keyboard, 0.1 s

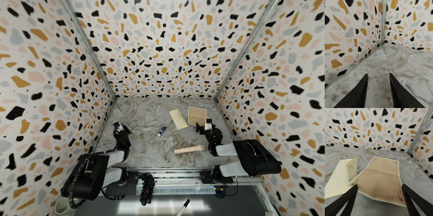R 343 691 414, -3 25 97, 100 -6 5, 94. L -319 662 364, -53 18 83, 84 -1 54, 46. Camera 794, 1 77 64, 100 -1 0

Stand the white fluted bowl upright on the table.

L> a8 r2 s8 i2 q3 l3 x18
